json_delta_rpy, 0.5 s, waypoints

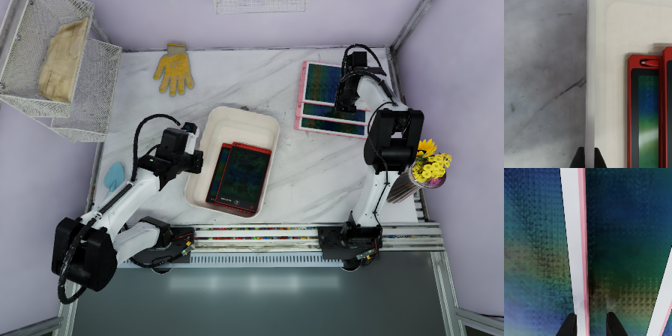R 467 -313 36, 21 -3 -98, -96 18 -21, 20. L 259 195 68, 42 -24 -87, -24 -96 15, 4. Camera -45 4 911, 30 1 -95, -1 -100 -1

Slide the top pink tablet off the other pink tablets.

{"right": {"position": {"x": -3.4, "y": -4.7, "z": -20.1}, "rotation": {"roll": -0.4, "pitch": 2.4, "yaw": 0.1}}, "left": {"position": {"x": -0.9, "y": -0.8, "z": -6.8}, "rotation": {"roll": -0.6, "pitch": 0.3, "yaw": -0.9}, "grip": 0.00}}
